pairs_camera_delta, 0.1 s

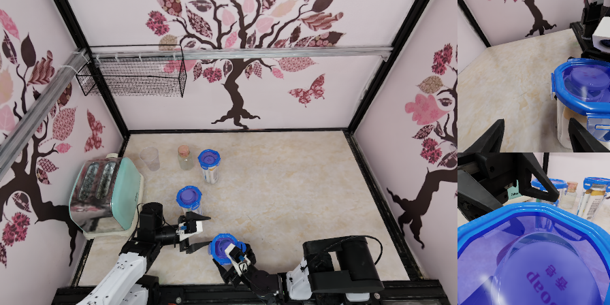R -14 320 761, -71 -39 58, 68 -59 44, 76. L -66 248 756, 94 0 35, 16 90 -42, 70. Camera 875, -1 -64 -77

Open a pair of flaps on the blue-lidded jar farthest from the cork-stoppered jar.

R: position x=+13 y=-27 z=+11 rotation rx=+0.9 ry=+2.9 rz=+6.1 grip=-12 | L: position x=+8 y=+24 z=-18 rotation rx=-3.3 ry=+5.2 rz=+2.5 grip=+2
